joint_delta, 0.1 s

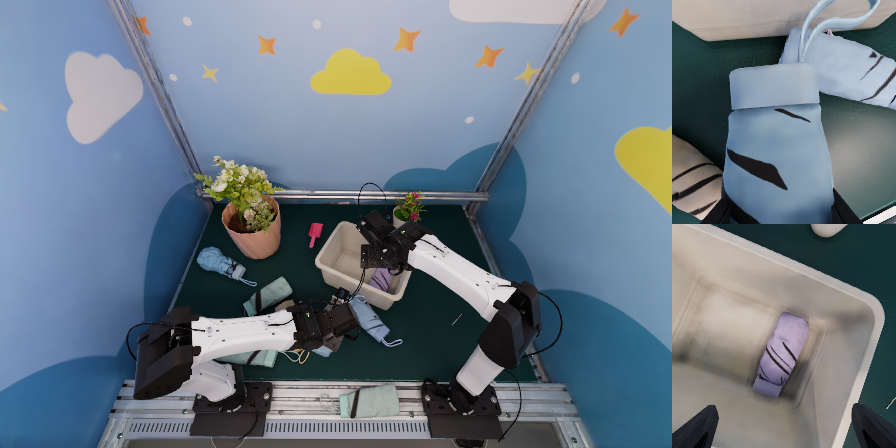R joints 41 96 90 -65 22 40, 323 -113 199, 45 -10 -88, -9 -99 7, 92. L joints -69 80 50 -39 -19 -37, 161 47 96, 44 -18 -88, -46 -88 -5, 50. Camera -140 40 882, 66 -1 -75, 1 -100 1

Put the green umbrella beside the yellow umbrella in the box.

R507425430515439408501 L500500500500500500460
